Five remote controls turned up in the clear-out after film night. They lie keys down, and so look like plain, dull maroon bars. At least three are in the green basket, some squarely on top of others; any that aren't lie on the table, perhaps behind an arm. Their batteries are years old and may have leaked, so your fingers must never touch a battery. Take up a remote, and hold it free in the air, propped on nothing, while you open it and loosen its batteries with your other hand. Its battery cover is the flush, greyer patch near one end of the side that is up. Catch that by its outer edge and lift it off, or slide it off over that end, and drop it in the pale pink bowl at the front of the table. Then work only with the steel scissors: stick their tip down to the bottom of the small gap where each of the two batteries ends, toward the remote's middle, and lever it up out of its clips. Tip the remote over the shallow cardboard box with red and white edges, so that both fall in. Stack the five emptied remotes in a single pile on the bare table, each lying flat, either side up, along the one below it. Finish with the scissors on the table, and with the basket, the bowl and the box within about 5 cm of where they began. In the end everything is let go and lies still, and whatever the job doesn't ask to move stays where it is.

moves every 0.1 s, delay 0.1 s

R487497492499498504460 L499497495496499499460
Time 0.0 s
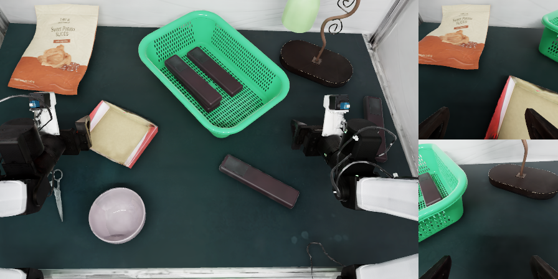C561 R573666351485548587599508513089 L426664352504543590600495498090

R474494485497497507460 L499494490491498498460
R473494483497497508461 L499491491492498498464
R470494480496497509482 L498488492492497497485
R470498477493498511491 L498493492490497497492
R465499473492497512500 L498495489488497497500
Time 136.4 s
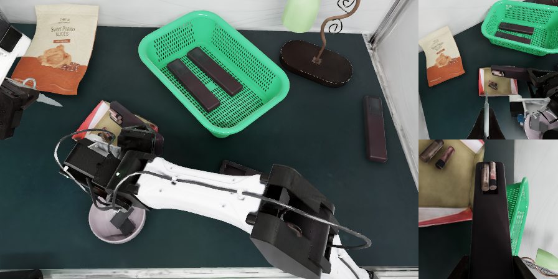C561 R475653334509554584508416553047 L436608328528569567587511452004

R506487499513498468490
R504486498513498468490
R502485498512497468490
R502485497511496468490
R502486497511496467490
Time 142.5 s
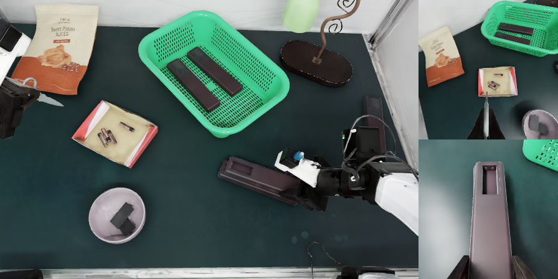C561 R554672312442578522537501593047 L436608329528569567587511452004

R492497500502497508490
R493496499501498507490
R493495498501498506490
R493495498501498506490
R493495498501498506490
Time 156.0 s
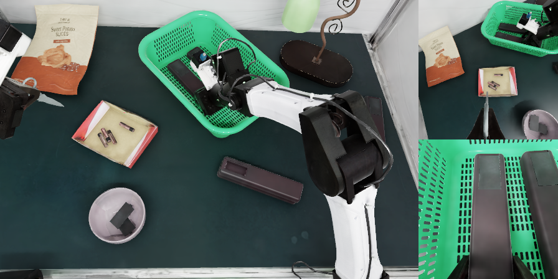C561 R507678377460578549578501563046 L436608329528569567587511452004

R496431506509499507490
R495426507511499508490
R496423507511499508490
R497415507512499509490
R496421508512499509490
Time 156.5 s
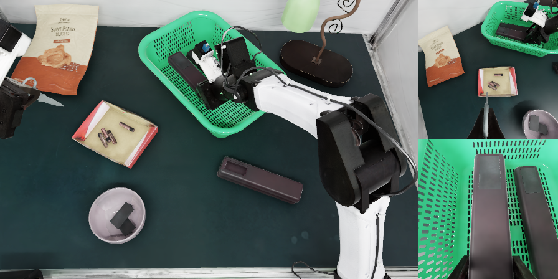C561 R508667375460577550578501563046 L436608329528569567587511452004

R503419506512498508490
R510421502510496507490
R516422499509495505490
R511430501509495505490
R513433494508491503490
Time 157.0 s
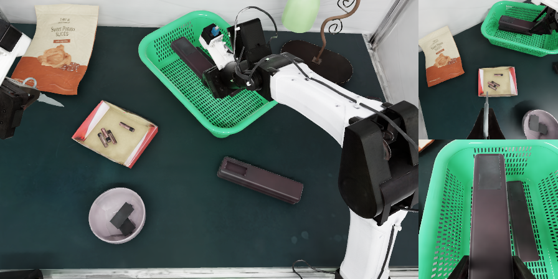C561 R512653375457575551577501563046 L436608329528569567587511452004

R517438486506487500490
R522441480504485498490
R521441472505485498490 L510503496499498497497
R515443464505484498490 L519505492498495494497
R510448455504483497490 L526506488498493491497
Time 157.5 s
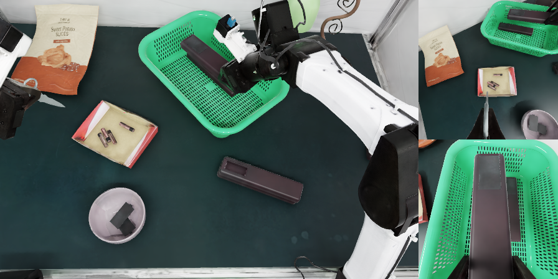C561 R522643369456578544570499571046 L437609328529569566587509452004

R506458450502483497490 L526503488499489489497
R504468446500483496490 L523500490500487488497
R503474445499484495490 L523501492500485488497
R499477459501487498490 L512499497500487491497
R497476458501487499490 L511499497500486491497
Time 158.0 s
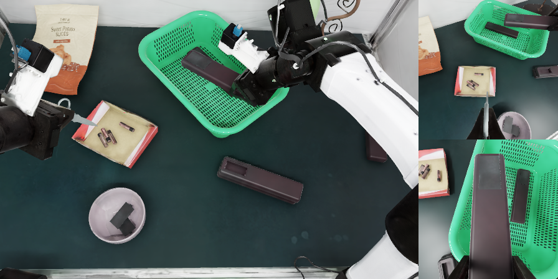C561 R525635353457583535557495582046 L451613321535569564590496456004

R497476457501487499490 L511499496500485490497
R496475449501486498490 L518501491500486489497
R496475460502489499490 L511498494501488491497
R496476459502489499490 L507497494501487491497
R498479459501490498490 L506498492501486490497
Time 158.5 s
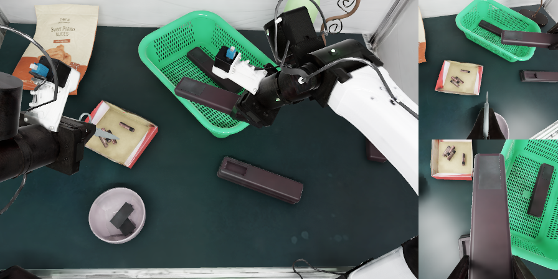C561 R524633339458587526546495589046 L459615316536568564592485464004

R498481451500488496490 L511501487500486489497
R499481461501491498490 L506499492501488491497
R499481461501491498490 L502498493501487491497
R500484459500491497490 L501499491501486490497
R498485452500489496490 L505501485500486489497
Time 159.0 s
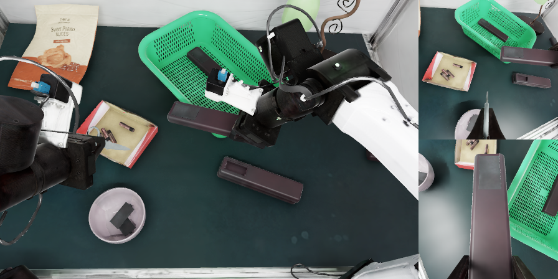C561 R523631327460589519536496593046 L463616311536566566593476472004

R498485461500491498490 L502499490501488491497
R498485462500491497490 L498498492501487492497
R496487461500490496490 L496500491500486492497
R493489454499489495490 L497501485500487491497
R495486463500491498490 L495501490500488494497
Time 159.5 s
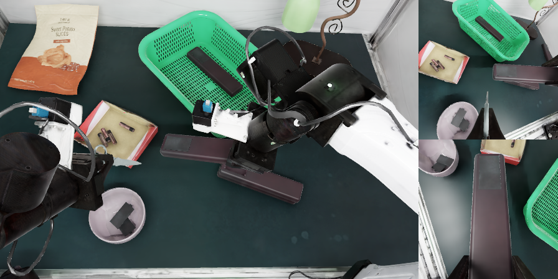C561 R519631311466594510521497598046 L468617303539563567591465480004

R491489469500492498490 L491503492499487494497
R485493472499493497490 L490504491499487494497
R478496469498491496490 L492506487499487494497
R470502472497490495490 L493507484498486492497
R469505481498491496490 L491505486498484491497
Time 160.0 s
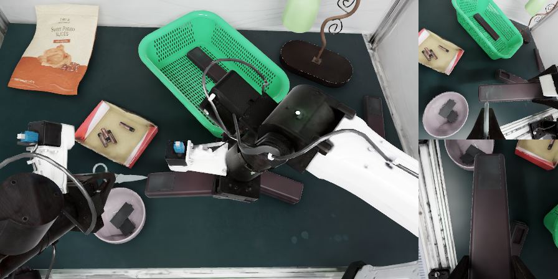C561 R512633298473596502505500600046 L470618295542560568588455486004

R474503488499494497490 L488505491499483491497
R482505493 L488505493500484493497
R488504496 L488506493501486495497
R491504498501501504490 L489506493502488497497
R493503498501501504490 L489505498502489499497
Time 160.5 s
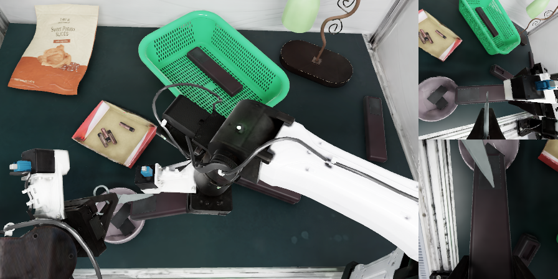C561 R504640294480598497497502600046 L471620288543559569583445495004

R494498498501501504490 L490507502503490501497
R495494499501501504490 L492509504503491502497
R496492499501501504490 L494510504503493503497
R497492498500501503490 L495509504504494503497
R498492498500501503490 L495508504504495503497
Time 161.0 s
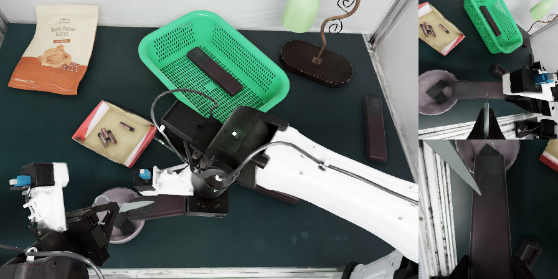C561 R503643294479598498498502600046 L471623286540559570582443500004

R499493498 L497507503504496503497
R499493498 L497506503504496502497
R499493498 L497503504504496502497
R499493498 L496501505504496501497
R499494498 L496499505504496501497
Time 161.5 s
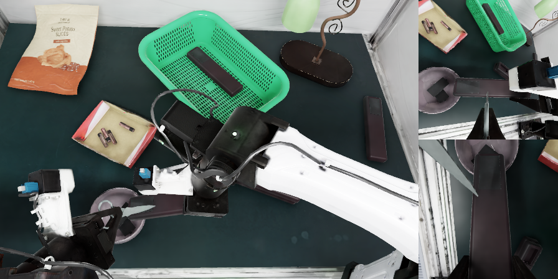C561 R503642294479598498499502600046 L472626285539560570583444501004

R499496498 L495498505505496501497
R499498499 L495498505505497502497
L495499506505497502497
L495500505504497502497
L496500504502498502497
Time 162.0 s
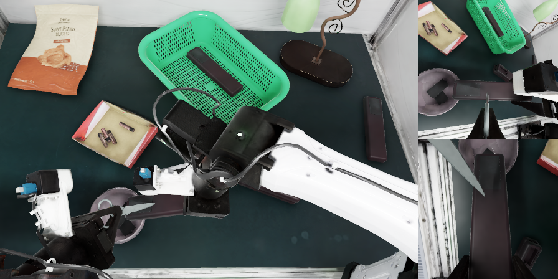C561 R503641293477597498498502600046 L471626285538558572583444502004

L497499502
hold
hold
hold
hold
